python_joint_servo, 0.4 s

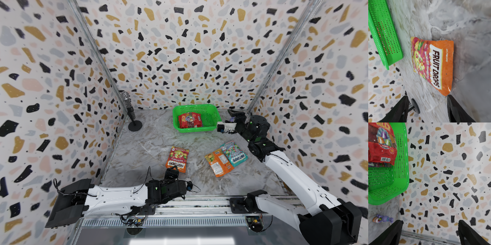R joints 15 66 52 4 -7 -85, 385 -197 314, 93 30 -22, 23 2 97, 71. L joints -79 62 25 -20 -43 40, 161 104 91, 76 -21 -61, -58 19 -79, 50. Camera -57 64 791, 64 -2 -77, -1 -100 2
right.servo_j([0.265, 1.144, 0.900, 0.061, -0.114, -1.485])
right.gripper.move(0.071)
left.servo_j([-1.372, 1.090, 0.434, -0.342, -0.742, 0.705])
left.gripper.move(0.050)

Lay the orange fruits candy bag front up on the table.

right.servo_j([-0.045, 1.009, 0.602, 0.313, -0.563, -1.567])
right.gripper.move(0.077)
left.servo_j([-1.441, 1.324, 0.330, 0.021, -0.928, 0.660])
